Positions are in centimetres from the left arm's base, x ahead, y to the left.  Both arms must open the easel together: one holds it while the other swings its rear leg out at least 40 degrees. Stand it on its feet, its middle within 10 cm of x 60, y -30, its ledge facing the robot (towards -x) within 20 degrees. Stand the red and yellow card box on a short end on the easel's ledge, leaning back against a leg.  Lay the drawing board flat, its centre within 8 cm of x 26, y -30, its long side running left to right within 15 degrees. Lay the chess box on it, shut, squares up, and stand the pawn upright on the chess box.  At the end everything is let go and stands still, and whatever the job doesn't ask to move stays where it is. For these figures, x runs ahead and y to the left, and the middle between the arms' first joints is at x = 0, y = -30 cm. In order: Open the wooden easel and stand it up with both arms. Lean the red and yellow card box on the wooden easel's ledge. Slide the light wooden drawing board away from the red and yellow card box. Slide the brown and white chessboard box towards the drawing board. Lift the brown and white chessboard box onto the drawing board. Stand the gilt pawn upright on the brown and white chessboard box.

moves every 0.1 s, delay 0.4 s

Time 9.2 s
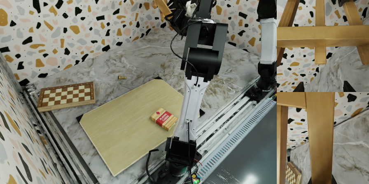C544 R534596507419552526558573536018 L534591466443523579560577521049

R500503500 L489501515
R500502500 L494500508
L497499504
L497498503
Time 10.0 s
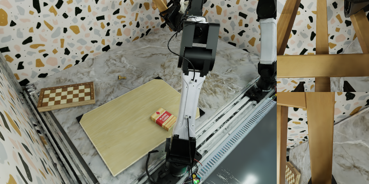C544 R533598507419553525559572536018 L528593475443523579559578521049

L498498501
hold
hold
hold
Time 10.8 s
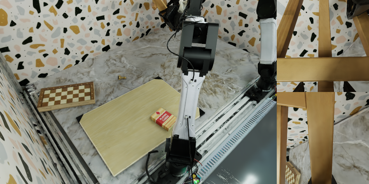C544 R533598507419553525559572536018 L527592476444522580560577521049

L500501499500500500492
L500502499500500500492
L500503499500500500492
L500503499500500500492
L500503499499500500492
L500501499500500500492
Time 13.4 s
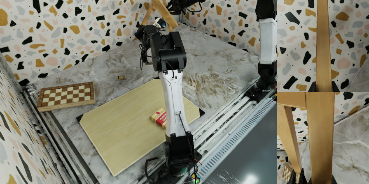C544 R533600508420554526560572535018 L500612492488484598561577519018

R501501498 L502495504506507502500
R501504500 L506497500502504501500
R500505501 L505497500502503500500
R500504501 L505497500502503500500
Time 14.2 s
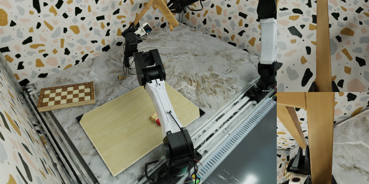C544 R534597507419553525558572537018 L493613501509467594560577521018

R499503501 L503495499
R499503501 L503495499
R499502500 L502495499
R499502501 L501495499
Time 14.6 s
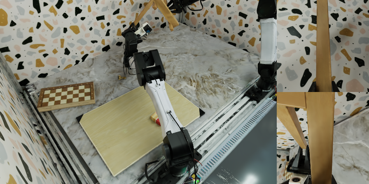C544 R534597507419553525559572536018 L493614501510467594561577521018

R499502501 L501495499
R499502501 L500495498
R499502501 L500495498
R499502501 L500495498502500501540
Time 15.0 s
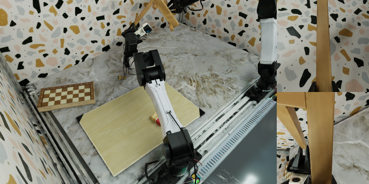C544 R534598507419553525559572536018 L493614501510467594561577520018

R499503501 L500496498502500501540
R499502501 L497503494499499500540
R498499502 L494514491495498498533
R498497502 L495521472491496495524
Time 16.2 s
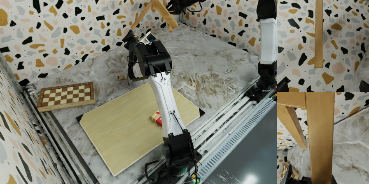C544 R532600506421554528561569539018 L497617476499478598569570517089

R489500506532503493490 L502538436471475472500
R488499507533504493490 L503543433469475471500
R488501507532504493490 L504548430468475471500
R488504507532504492490 L505552426466475472500
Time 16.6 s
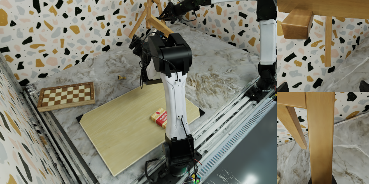C544 R527608502426555538566552554018 L504615457479494598581554521089

R489506507532505492490 L506557422464475473500
R490506507532505492490 L507561418462476473500
R490503506531505492490 L507563413461476473500
R491501506530505493490 L508563409460477474500
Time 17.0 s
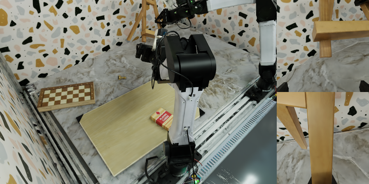C544 R521610500429548552568529567018 L509615440464519591590533529089

R492500506528505494490 L509558406460477475500
R496504507523505497490 L511550406461477476500
R498509508518505498490 L512543404463477476500
R501510508512505500490 L513540402463478476500
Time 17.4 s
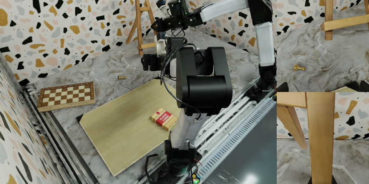C544 R516616499433540563570503572018 L515623422460550576591514539089

R503509508508505501490 L515537400463479476500
R503507506506504502490 L515533403464481477500
R503506505505503503490 L516529407466483478500
R503503504504503503490 L514524417470486482500
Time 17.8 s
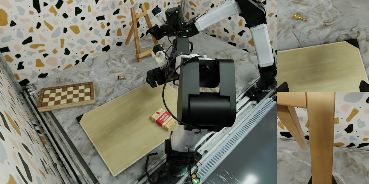C544 R514622499435532569570487571018 L520631403465577553584501554089

R504501503503503502490 L511520426473488485500
R503497503502503502490 L505517441477491491500
R503495503502503502490 L500516451481495496500
R503495503502503502490 L498514459483498499500
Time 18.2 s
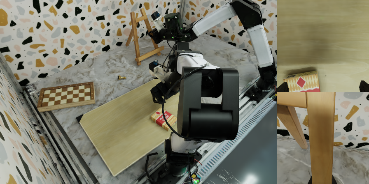C544 R514626499436530571570485570018 L526636384480593531574494567089

R503495503502503502490 L496513464485499501500
R503496503502502501490 L495512466486499502500
R503498502 L494512467486500502500
R502500501 L494510470487500502500
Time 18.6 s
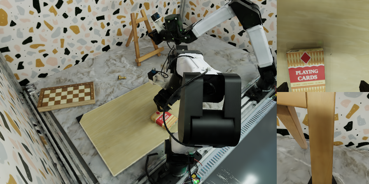C544 R514626500436529571571485569018 L528637378488597523569492572089

L495506476490500502500
L498503482492501502500
L498502488495501502500
L498501493497501502500
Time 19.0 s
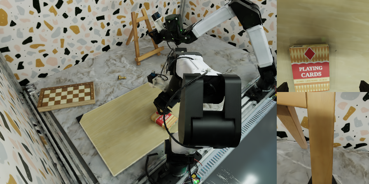C544 R515625500437527573572485568018 L528639374488598518568495573089

L499501497
hold
hold
hold
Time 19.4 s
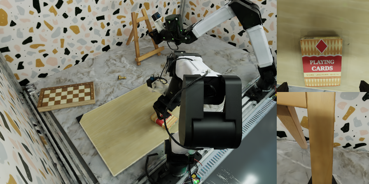C544 R515625500437527573572485568018 L527640370487598512568500573089

hold
hold
R500499500500500500533 L500507503
R500499499500500500533 L499515504
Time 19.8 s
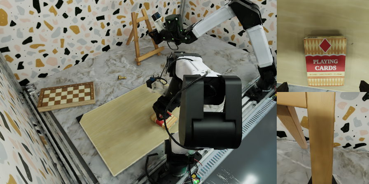C544 R515625500437527573572485568018 L527640370486598511568501573089

R504498496500500500526 L498521506
R508500492 L498523509
R520495479498500497500 L498523511
R528486467 L497522513
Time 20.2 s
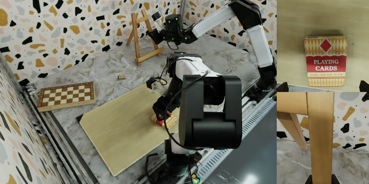C544 R514624500437525573572486568049 L527642369486598511568502573089

R543479472498501496500 L497521513503499499500
R553478484497502493500 L497520513503498499500
R557490508495504489500 L498513512503499499500
R557505525493504484500 L499506510503499499500
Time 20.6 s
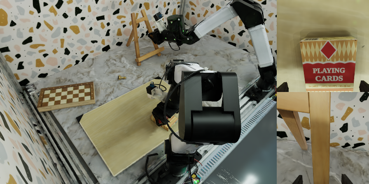C544 R519624496437527573572485568050 L527649369486599509569503572089

R548519528492503482500 L499502509503499499500
R540528520491500481500 L499501506
R523529505492497484500 L499502504
R513525496493496488500 L499502503
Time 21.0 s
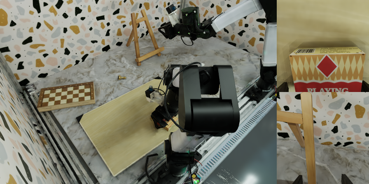C544 R534610495439525575574486566050 L526654371486598510569503572089

R506520492495496491500 L500502503
R505517492496497492500 L501501501
R505514493496498493500 L501501501
R505513494497498493500
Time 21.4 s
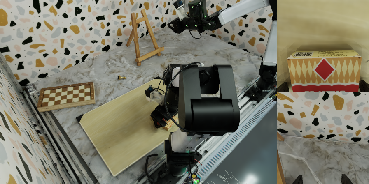C544 R544613503444534576575481563050 L526654371486598511569502573089

R504511495497498494500
R503509497498499496500
R501506498
R501503499
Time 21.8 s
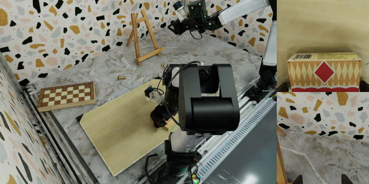C544 R544615501444537574573480565050 L525654372486598511568502573089

hold
hold
R499498501
R499498501
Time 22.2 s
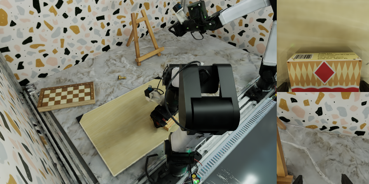C544 R545617500445541573572479566050 L525654372486598511568502573089

R499498501
R499498501
R499498501
hold
R499498501
L501500501500500500495
L501500501500500500495
L501500500500500500490
L499500499499500501490
L499500499499500501490
L499500498499500501490
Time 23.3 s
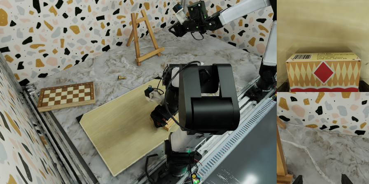C544 R545618500445541573572479566050 L526654372487598511568501573085

L499500498499500501490
L499500497499500501490
L499500497499500501490
L499500498499500501490
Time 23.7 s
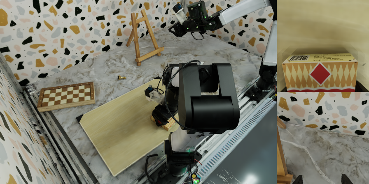C544 R545618500445541573572479566050 L526654373487598512568500573070

L499500498500500501495
L499500498500500501495
L498481502501500502495
L497461505501500502505
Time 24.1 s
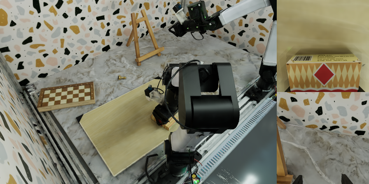C544 R545617500445541573572479566050 L526654373487598512568500573066

L492450529508501508500
L488446555516501513500
L483459571521502518500
L480470579522502521500
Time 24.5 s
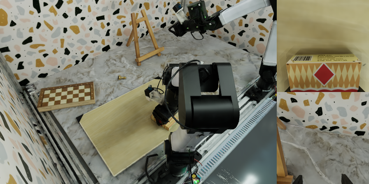C544 R545617501445541573572479566050 L526652372486599509568503573066

L478472586525502522500
L478467595529503523500
L478461601533503523500
L478457603534503524500
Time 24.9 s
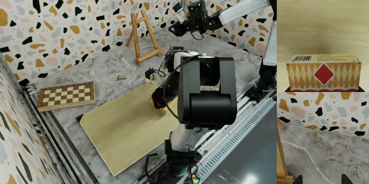C544 R545617501445541573572479566050 L522641388473594522569503572066

L479455603535503524500
L479451604535503524500
L479447603536503524500
L479444603537503525500
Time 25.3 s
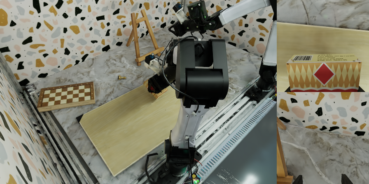C544 R545617501445541573572479566050 L516640412456581540572504570066

L480441598537503524500
L478440592536502523500
L480440577533501519500
L483440563531501516500
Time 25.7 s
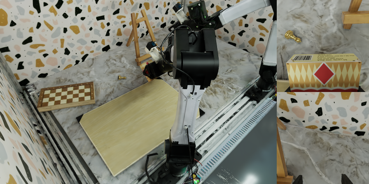C544 R545617501445541573572479566050 L511637439445559559575505566066

L488445541525501511500
L492452525520500507500
L494459514515499504500
L495464511513499502500
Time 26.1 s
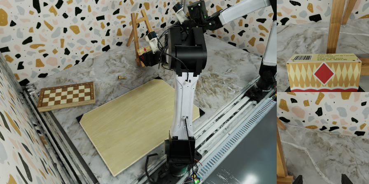C544 R545617501445541573572479566050 L507633462439535571577506564066

L496467510512500502500
L497469510512500501500
L497472509511500501500
L498479506509500500500
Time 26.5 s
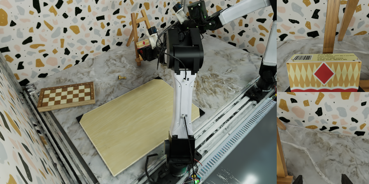C544 R545617501445541573572479566050 L505629466437527573577506564066

L499487503505500500500
L500495501
L500498500
hold
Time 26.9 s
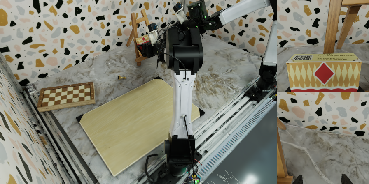C544 R545617501445541573572479566050 L505623468437520575577501564066

hold
hold
L497505507
L493511515500499500500
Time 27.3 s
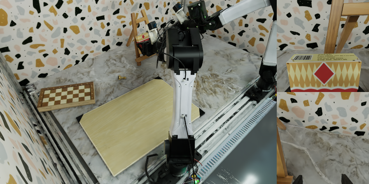C544 R545617501445541573572479566050 L504622469437519575577500564066

L490519521500498500500
L489530522
L492534516497499500500
L495531511
L500524505
L503519502
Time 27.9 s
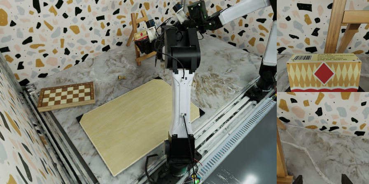C544 R545617501445541573572479566050 L501623475435516574575498566066

L504513500
L503511500
L504512499
L504513499
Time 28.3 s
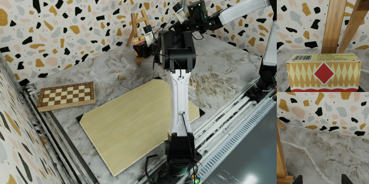C544 R545617501445541573572479566050 L500630477434518573575500567066

L504514499
L504515499497500499500
L503514499497500499500
L503511499
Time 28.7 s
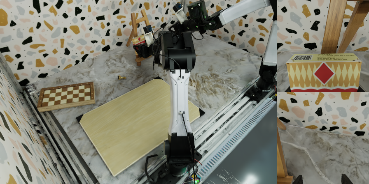C544 R545617501445541573572479566050 L500629477434516574575498567066

L501507498
L501504498
L500504498
L500504498
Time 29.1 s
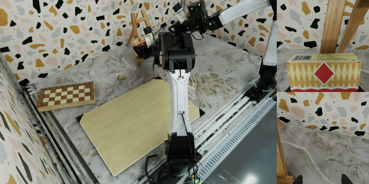C544 R545617501445541573572479566050 L500632477434517574575499567066

L500504498
L500502499
hold
hold
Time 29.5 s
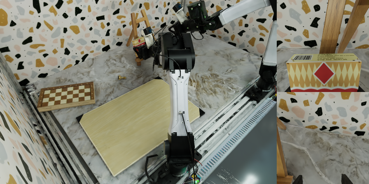C544 R545617501445541573572479566050 L500632477434518573574499567066

hold
hold
hold
L501498500500500500530
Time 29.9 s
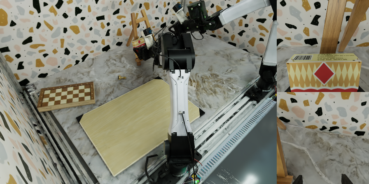C544 R545617501445541573572479566050 L500633476434519573574500567066

L501498500500500500530
L506495494500500500518
L511493488
L521487470
L529474454500500500500
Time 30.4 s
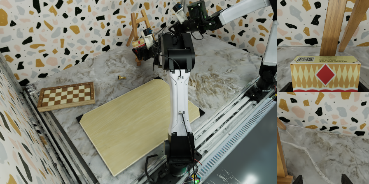C544 R545617501445541573572479566050 L500633476434519573574500567094

L512468440498499498500
L492468435495498497500
L472482430490497496500
L461498427484497495500
